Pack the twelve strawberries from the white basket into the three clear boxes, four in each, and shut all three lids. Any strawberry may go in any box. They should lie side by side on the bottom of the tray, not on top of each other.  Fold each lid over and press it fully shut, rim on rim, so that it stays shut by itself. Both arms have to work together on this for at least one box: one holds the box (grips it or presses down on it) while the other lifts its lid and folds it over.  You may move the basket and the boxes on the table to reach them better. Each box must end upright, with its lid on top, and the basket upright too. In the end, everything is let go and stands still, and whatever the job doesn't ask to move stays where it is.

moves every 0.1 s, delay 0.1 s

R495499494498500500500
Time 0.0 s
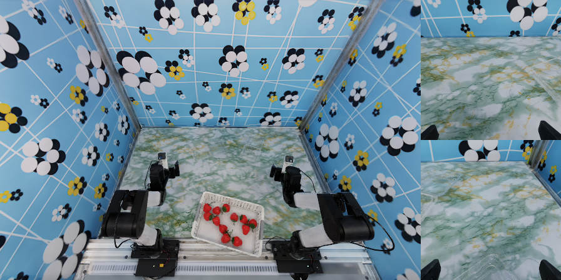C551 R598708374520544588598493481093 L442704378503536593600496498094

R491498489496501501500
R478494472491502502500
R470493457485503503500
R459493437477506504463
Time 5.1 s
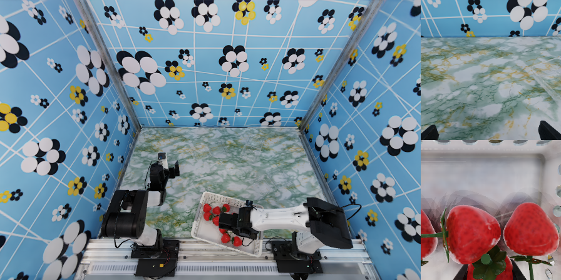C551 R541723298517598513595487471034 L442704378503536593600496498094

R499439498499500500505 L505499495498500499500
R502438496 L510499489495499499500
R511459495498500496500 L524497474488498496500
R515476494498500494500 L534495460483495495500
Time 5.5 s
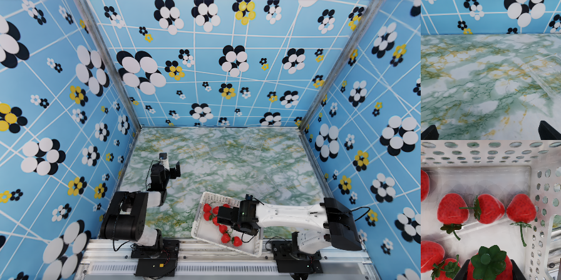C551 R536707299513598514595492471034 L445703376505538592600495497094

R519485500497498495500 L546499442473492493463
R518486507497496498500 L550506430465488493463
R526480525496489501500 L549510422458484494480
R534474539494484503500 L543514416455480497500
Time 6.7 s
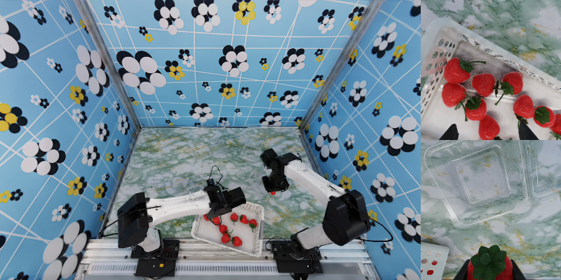C551 R576705339510599497598491516034 L508703312503597524595490530057

R499506533504475510500 L500508474487489505500
R493500522504483508500 L496500486492492503500
R491497513504490507500 L492498493495495504500
R492497509503494506500 L492497495497497504500
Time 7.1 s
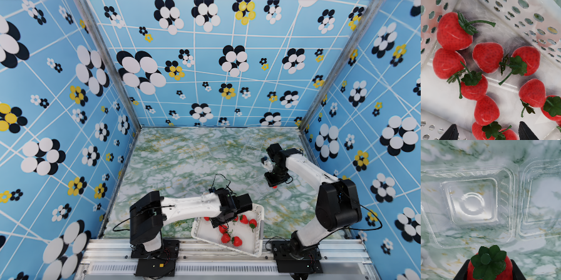C551 R579709347506600498593496537034 L511707305499599511592496540057

R492498507502497506500 L492497496498498505500
R492498507502498505500 L492497496498499505500
R493498507502499505500 L492498497498499504500
R494498506502499504500 L493501497499499504500
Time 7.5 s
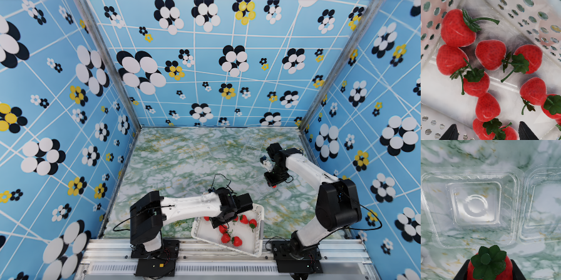C551 R578708348504600499592497540034 L511706304498600510591498542057

R496499504502500503500 L495501498
R498500502 L497501500
hold
hold
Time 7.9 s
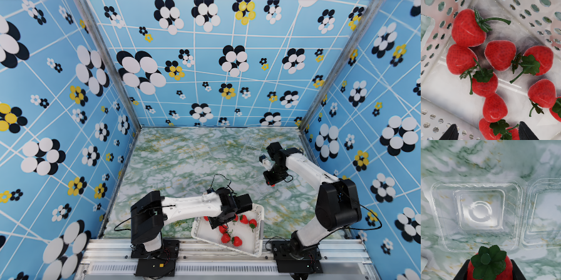C551 R577708350500600501591500541034 L509706304495600508590501543057

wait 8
R501505499 L500506502501502500500
R501510498 L499512503502503500500
R501523497 L497527505503505502500
R501532497 L492541506504506505500
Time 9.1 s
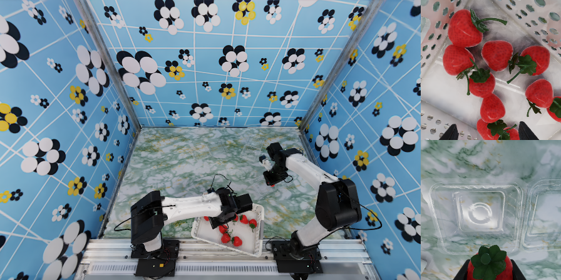C551 R577710349500600501591500541034 L510707304496599509591500542057

R501536499 L491548507504507506500
R500536502 L493548508505508505500
R500528504 L496536508504507503500
R500520505 L498527508504506501500
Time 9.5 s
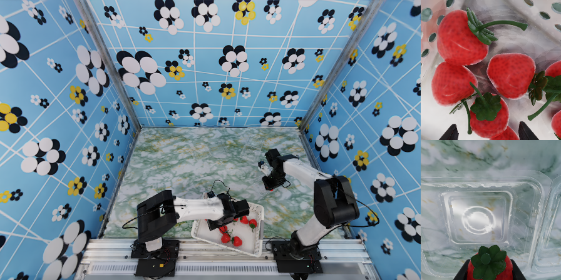C551 R577720347500600499591500541034 L506720305490599512593505537057

R500512505 L500516506503504500500
R500508503 L498510504502503500500
R500506500499501500514 L496507502501502501472
R500506498498501500511 L494506501501502502472
